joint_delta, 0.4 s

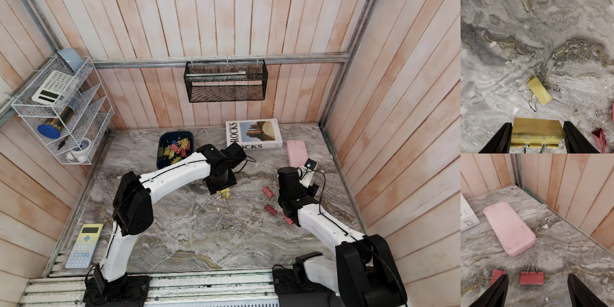R joints 12 66 27 0 46 28, 309 -358 134, 68 -57 -46, -64 -77 1, 62. L joints -51 126 113 -67 -10 -71, 317 -42 104, 24 -2 -97, 34 -93 11, 51. Camera -142 -72 857, 64 -1 -77, -4 -100 -2

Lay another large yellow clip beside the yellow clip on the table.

R500500500500500500499 L468526407600521477489
